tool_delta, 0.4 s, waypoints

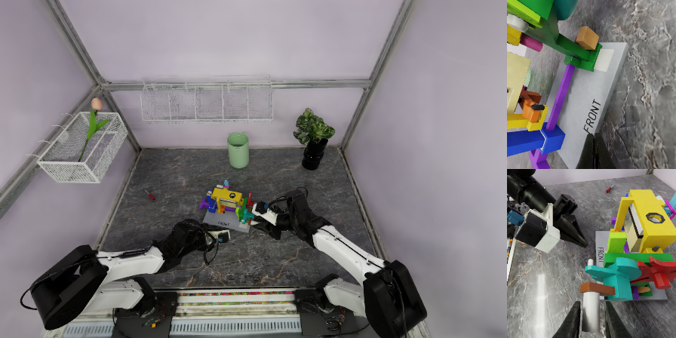R 14 734 346, -84 50 20, 23 0 97, 26. L -144 820 359, 53 58 62, 16 65 -74, 0. Camera 878, 0 77 63, 100 0 0

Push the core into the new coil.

R500500500500500500499 L482428462538498465500
